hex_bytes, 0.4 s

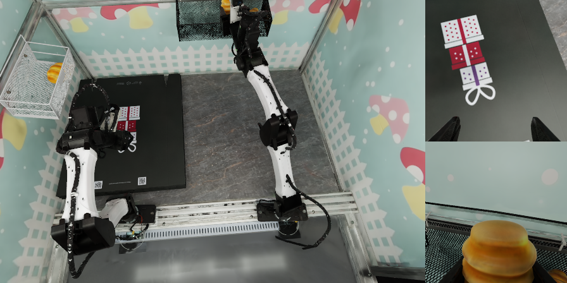R 72 518 816, -25 -18 95, 96 -13 23, 57. L -332 761 409, 11 84 53, 98 -1 -20, 72. Camera 965, 1 89 46, 100 -1 0

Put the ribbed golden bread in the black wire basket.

8168057FA7F38108037248057F77FC80080080039E
